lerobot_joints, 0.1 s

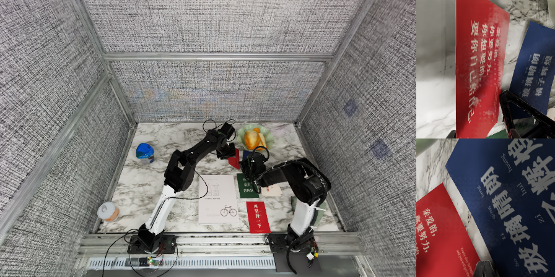R joints 23 110 41 29 0 81, 406 -134 12, 72 29 -63, -51 -41 -76, 0. L joints -36 140 123 -52 17 -42, 417 -70 67, 11 -44 -89, 1 -90 44, 40. Camera -128 68 889, 64 -1 -77, -1 -100 0
{"right_j1.pos": 23.3, "right_j2.pos": 109.8, "right_j3.pos": 41.2, "right_j4.pos": 29.3, "right_j5.pos": 0.3, "right_j6.pos": 80.6, "right_grip.pos": 0, "left_j1.pos": -36.4, "left_j2.pos": 139.6, "left_j3.pos": 123.1, "left_j4.pos": -52.2, "left_j5.pos": 16.9, "left_j6.pos": -42.5, "left_grip.pos": 43}

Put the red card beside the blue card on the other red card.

{"right_j1.pos": 23.6, "right_j2.pos": 110.2, "right_j3.pos": 40.4, "right_j4.pos": 28.6, "right_j5.pos": -0.5, "right_j6.pos": 81.3, "right_grip.pos": 0, "left_j1.pos": -38.0, "left_j2.pos": 138.9, "left_j3.pos": 124.8, "left_j4.pos": -51.8, "left_j5.pos": 16.8, "left_j6.pos": -40.9, "left_grip.pos": 43}
